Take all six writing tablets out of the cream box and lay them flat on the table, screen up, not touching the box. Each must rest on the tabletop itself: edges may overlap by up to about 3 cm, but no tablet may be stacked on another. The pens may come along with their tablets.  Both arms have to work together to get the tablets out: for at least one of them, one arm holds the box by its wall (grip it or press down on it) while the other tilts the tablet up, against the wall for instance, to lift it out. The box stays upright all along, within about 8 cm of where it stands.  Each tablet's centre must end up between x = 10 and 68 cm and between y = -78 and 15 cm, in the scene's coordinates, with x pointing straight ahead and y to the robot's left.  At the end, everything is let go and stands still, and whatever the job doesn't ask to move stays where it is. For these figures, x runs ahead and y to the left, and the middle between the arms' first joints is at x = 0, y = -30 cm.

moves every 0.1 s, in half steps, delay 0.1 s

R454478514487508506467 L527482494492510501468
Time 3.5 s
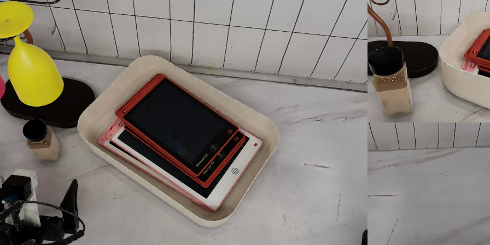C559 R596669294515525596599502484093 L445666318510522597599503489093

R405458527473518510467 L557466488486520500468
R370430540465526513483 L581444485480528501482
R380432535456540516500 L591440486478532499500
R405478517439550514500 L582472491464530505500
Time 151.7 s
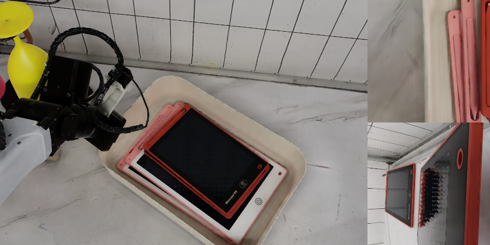C559 R617671275558550565492583444035 L472674352535582545580499439003

R502544502488502502500
R503542504490502501500
R505532505486502500500
R505526507480502501500
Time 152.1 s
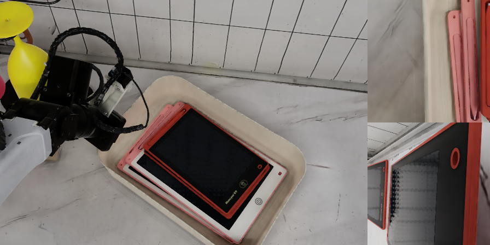C559 R616680273556558559490575435035 L472674352535582545580499439003

R505514507466502503500
R505506507452502503500
R497500450462502501500
R488506385472502500500
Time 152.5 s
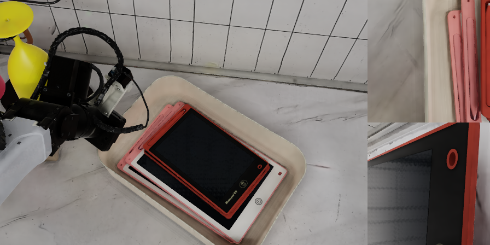C559 R616683274554569549489563423035 L472674352535582545580499439003

R486512365482504498500
R492506394490504497500
R498500440492502499500
R498500458492502499500
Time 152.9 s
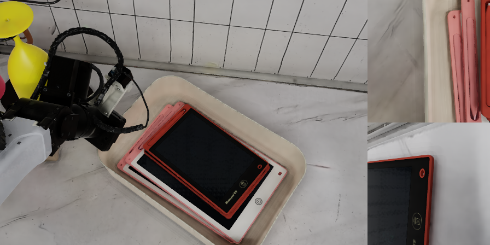C559 R614682258554571545490559420035 L472674352535582545580499439003

R498446470494502501500
R499398476
R484372498494494501500
R468378514492486501500
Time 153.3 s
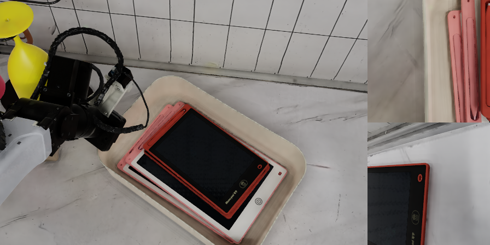C559 R614672254555571545490558419035 L472674352535582545580499439003

R428434536478470505500
R403472556473458506500
R389490578472452504500
R389486590478452505500
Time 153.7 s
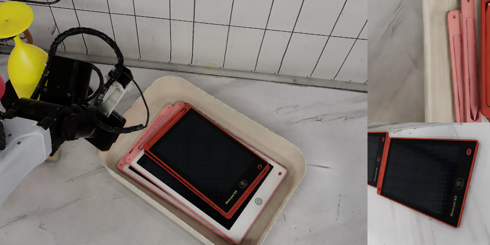C559 R602658263544575549507552415035 L472674352535582545580499439003

R386478600484450504500
R381470607489446506500
R378472610487444506500
R375476608485442508500
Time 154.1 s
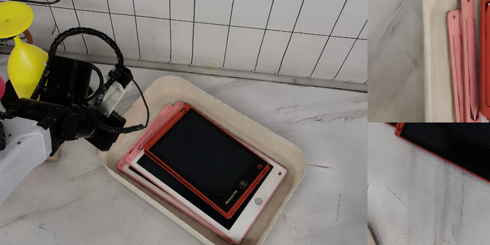C559 R584657278528582550531542415035 L472674352535582545580499439003

R373480608485440508500
R371486604485438506500
R368502601483440506500
R366518597483442506500
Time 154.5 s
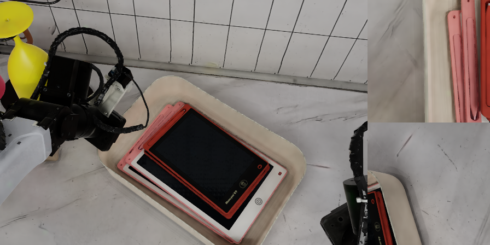C559 R565653296509587549554537424035 L472674352535582545580499439003

R368534595483446506500
R367542593483446506500
R367544593485448506500
R367544591485448506500
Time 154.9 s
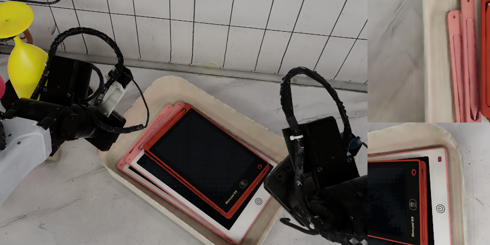C559 R548657311496590543570533437035 L472674352535582545580499439003

R407532555488462504500
R448524519490478501500
R482516488490490499500
R489504495
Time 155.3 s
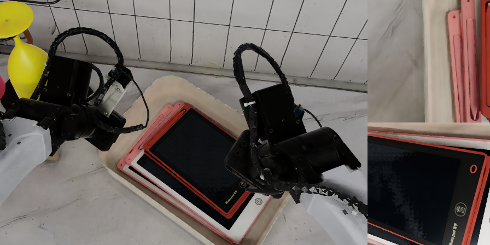C559 R532663323486592535582531452035 L472674352535582545580499439003

R488502504
R489502506
R491508505
R492512503
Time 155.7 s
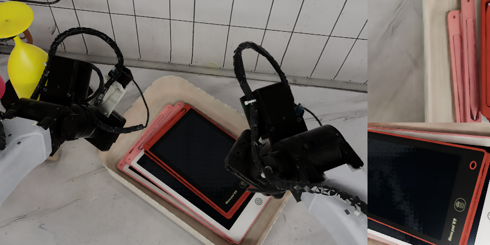C559 R532661322485593535582531452035 L472674352535582545580499439003

R494512503
R494506503
hold
R498494502
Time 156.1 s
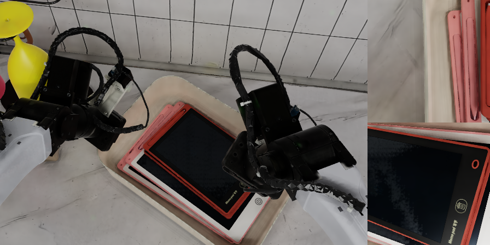C559 R531664322485593533583530453035 L472674352535582545580499439003

R500496500
hold
hold
R513530490489494510474
R523562479476484517474
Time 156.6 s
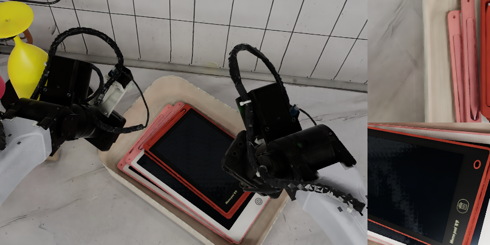C559 R531663323484593533583531453030 L472674352535582545580499439003

R531588474468480520486
R537598475468480520500
R524598481476482515500
R505592481483484510500
